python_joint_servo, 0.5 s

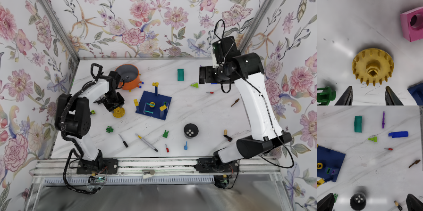R joints 18 84 110 -85 9 15, 303 -234 337, 52 0 -85, 1 -100 1, 94. L joints -13 103 72 -60 0 -49, 306 235 62, -2 1 -100, 60 -80 -2, 43. Camera -159 4 903, 50 -1 -87, -1 -100 0
right.servo_j([0.311, 1.474, 1.924, -1.486, 0.163, 0.255])
right.gripper.move(0.094)
left.servo_j([-0.233, 1.794, 1.249, -1.049, -0.004, -0.856])
left.gripper.move(0.043)

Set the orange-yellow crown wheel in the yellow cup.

left.servo_j([-0.235, 1.840, 1.179, -0.914, -0.005, -0.866])
